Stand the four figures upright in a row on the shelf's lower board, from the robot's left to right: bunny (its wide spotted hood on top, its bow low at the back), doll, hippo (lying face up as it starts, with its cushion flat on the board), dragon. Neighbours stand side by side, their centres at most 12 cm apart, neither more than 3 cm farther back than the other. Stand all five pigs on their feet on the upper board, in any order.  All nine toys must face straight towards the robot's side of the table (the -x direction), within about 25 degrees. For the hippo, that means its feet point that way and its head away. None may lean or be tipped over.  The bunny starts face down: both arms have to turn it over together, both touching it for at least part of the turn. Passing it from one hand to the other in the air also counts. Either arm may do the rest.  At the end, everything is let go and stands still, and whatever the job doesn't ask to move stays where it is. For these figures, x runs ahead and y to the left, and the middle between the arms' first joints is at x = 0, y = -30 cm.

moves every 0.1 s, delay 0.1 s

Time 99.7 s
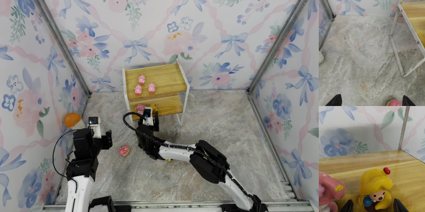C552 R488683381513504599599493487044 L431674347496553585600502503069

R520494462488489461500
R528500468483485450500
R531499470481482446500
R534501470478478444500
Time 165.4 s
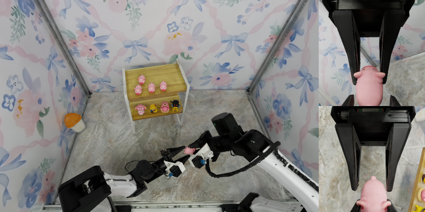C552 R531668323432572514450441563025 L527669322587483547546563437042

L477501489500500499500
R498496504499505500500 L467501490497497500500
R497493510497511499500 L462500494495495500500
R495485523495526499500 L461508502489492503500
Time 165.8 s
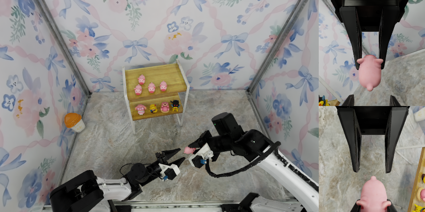C552 R531667323432572515451440563025 L520669319586483548547562438042

R493482533492539499500 L462521510482490508500
R493478544490554503500 L463530515477488510500
R495475553490565508500 L462537517473486512500
R498472559492572516500 L460543517469485512508
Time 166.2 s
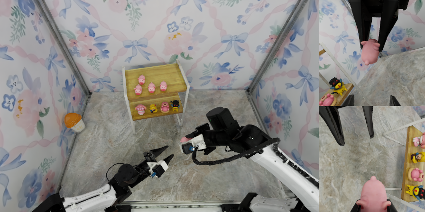C552 R527660332440573533475444579025 L507667322580488558554556437042

R500468563496576523500 L457544518466483512508
R502464562500576532500 L452536519465481508510
R502461561504575538500 L448529518464479504507
R502458559508571545500 L441523519464475500511
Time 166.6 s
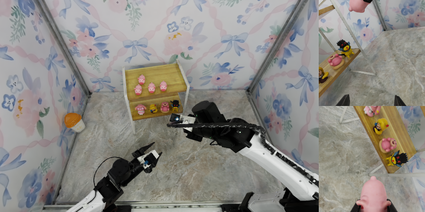C552 R524651347461567563538450578025 L493674329568511572562543435053

R502456557512568550500 L437518519464473497508
R498459552515558550500 L434512521465470494511
R494462548516549548500 L433508521467468491508
R492471550514535538500 L438505520471470489500
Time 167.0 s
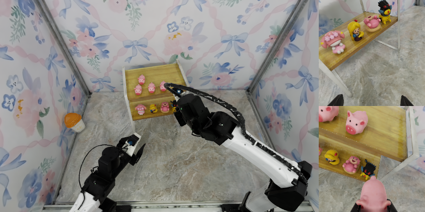C552 R521642363483549585590472534025 L471674339541533585584522450067

R491478553512525529500 L442505520475472489500
R496486555509517519500 L457502515482479491500
R502491557508512512500 L471496511489486493500
R504497546506509508500 L488496503495493495500
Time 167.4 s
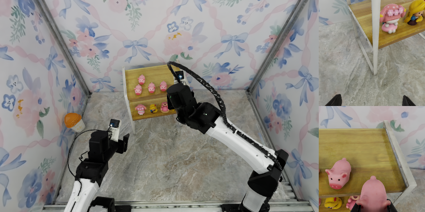C552 R517636379493538592599494510025 L452675347517551584597506476070

R502502535506506507500 L496494500499498496500
R499508520504503505500 L500496498
R498512513503502503500 L501496499
R497518508 L502495499
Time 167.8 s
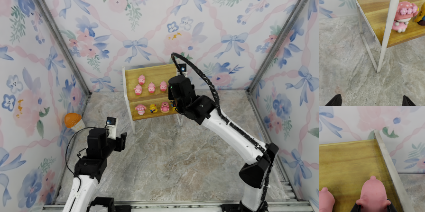C552 R519637389497535594600498504025 L449675348515554583598503480070

R498519506500501500500 L501495499
R500514505 L501495499
R501507504 L500495500
R501505504 L501495500
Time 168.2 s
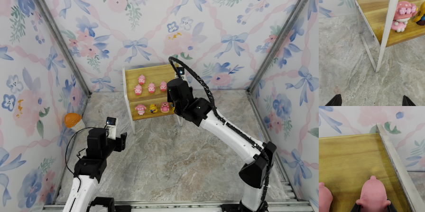C552 R518642389497536593600498505024 L450675347516554583598502480070

R502504503 L500496500
R502504502 L500498500
R502504502
R503504502
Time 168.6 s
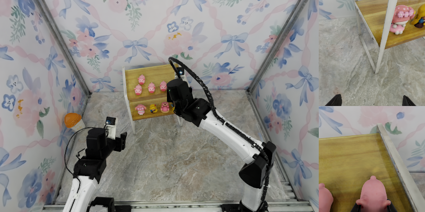C552 R518642390496535594600499504024 L450674347517553583598501479070

R503504501
R504503500
R504503499
R504503499
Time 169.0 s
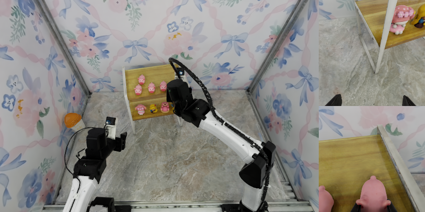C552 R517642390496533594600500504024 L450674347517553583598501479070

R504503499
R503503499
R503503499
R502503499
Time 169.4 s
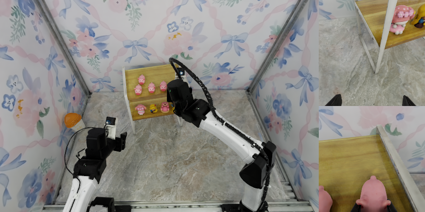C552 R518642390496533594600500504024 L450674347517553583598501479070

R502503499
R501503499
R501503500
R500503500
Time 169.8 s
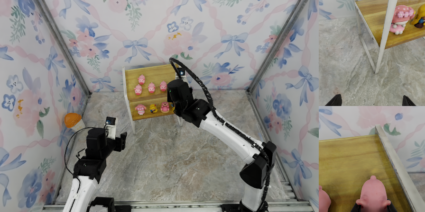C552 R518642390497533594600500503024 L450674347517553583598501479070

R500502500
R500502500
R500502500
R500502500
R500502500
R500502500
R500502500
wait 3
R500501500499500499517
R500501500499500499517
R499500500500500500511
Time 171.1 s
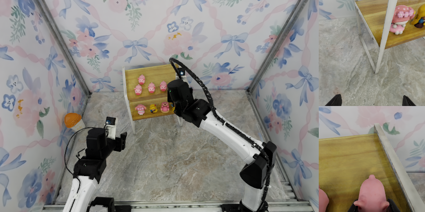C552 R519643390498535594600498503035 L450674347517553583598501479070

R495497501
R494496498
R493495495
R494491488
R496486482
R499481468501499501500
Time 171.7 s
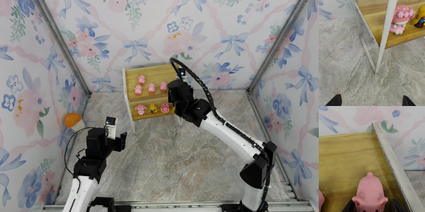C552 R520643389499535593600498502040 L450674347517553583598501479070

R501476458
R512478455500498502500
R522481457500498503500
R537494466499497504505
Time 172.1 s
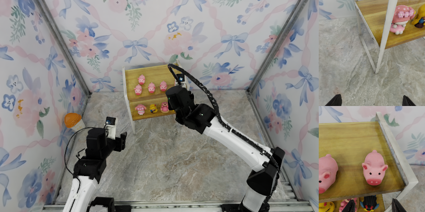C552 R520643377498540592600493506040 L450674347517553583598501479070

R544505472498495504505
R546514476497492505510
R545516480498490506507
R541516480500488507511
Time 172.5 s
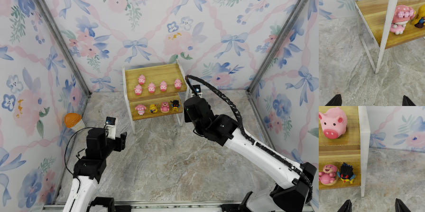C552 R538652366497550587599490509050 L450674347517553583598501479070

R537515480501485507508
R535513480503484508516
R534512481504483508512
R534512482506484508506
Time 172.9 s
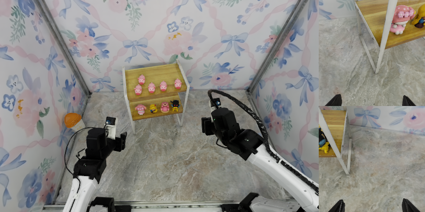C552 R557665357491559581598492517067 L450674347517553583598501479070

R533512484508484508500
R532510487509488507500
R532506491510491506500
R522497497511494504500
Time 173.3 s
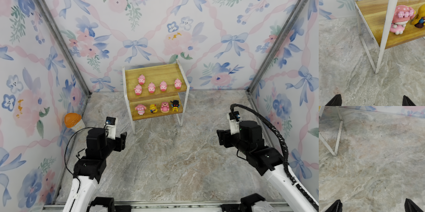C552 R575677349485562577598498520070 L450674347517553583598501479070

R515492502512496503500
R502485506512495502500
R496481509512495502500
R494478511512495501500
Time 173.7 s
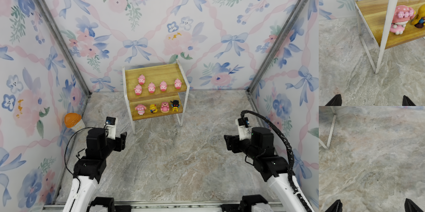C552 R583682346484562577598501520070 L450674347517553583598501479070

R494478511512496501500
R495478510512497501500
R495479510511497501500
R496481509510498501500
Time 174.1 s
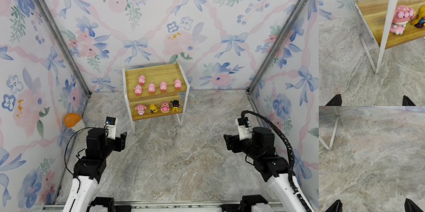C552 R582681346482560578598501522070 L450674347517553583598501479070

R497485508508499500500
R499489506506499500500
R499493504504500500500
R500497502
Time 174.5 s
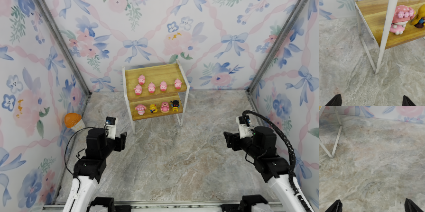C552 R581677348481555582597500523070 L450674347517553583598501479070

hold
R501502500
R501502499
hold
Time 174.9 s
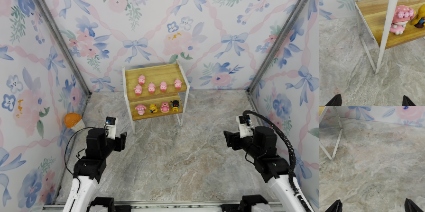C552 R581676349481553583597499523070 L450674347517553583598501479070

R502502499
R501501499
hold
hold
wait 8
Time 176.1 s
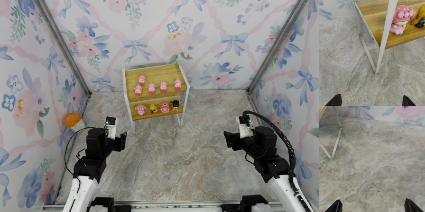C552 R581677349481553582597499523070 L450674347517553583598501479070

done
